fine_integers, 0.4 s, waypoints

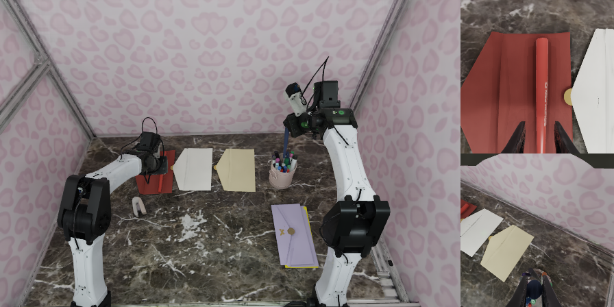R 514 -256 310, 66 34 -67, 47 -88 1, 17. L 526 222 58, 51 3 -86, 6 -100 0, 32. Camera -106 -57 917, 63 -1 -78, -2 -100 0
51358,-25599,31031,-26293,-6637,-11785,1674,52615,22233,5842,-30108,-850,-8264,3150

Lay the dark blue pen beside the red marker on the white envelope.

51274,-22266,34044,-24185,-5686,-11935,1358,52098,21495,8925,-30564,646,-9047,3162
